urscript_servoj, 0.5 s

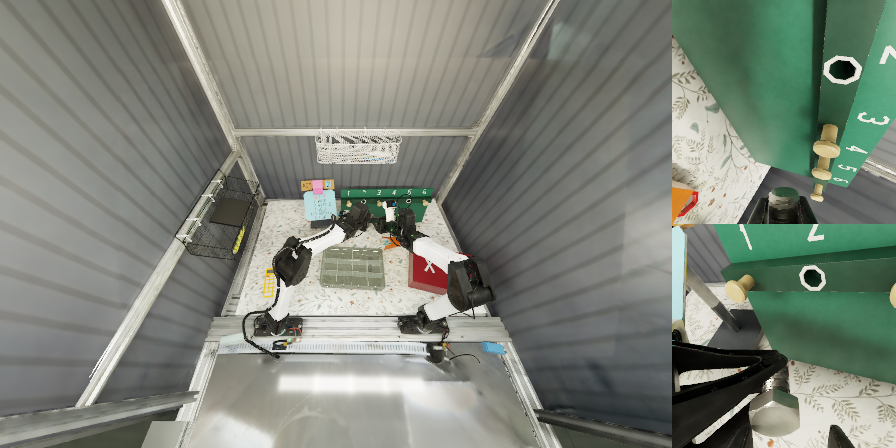R joints 14 87 52 10 -19 13, 425 -138 187, 75 53 -40, 41 -84 -35, 38. L joints -44 120 96 -5 -10 -105, 457 -102 183, 74 -48 -48, 49 -11 87, 15. Camera -147 49 897, 61 1 -79, -1 -100 -2
servoj([0.2453, 1.5135, 0.9083, 0.1761, -0.3251, 0.2356]) # right
rq_move(153) # right
servoj([-0.7704, 2.0891, 1.6827, -0.0896, -0.1678, -1.8381]) # left
rq_move(214) # left

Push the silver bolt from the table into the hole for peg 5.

servoj([0.2557, 1.5188, 0.9253, 0.1819, -0.3212, 0.2387]) # right
rq_move(255) # right
servoj([-0.7741, 2.0894, 1.6798, -0.0892, -0.1510, -1.8381]) # left
rq_move(255) # left
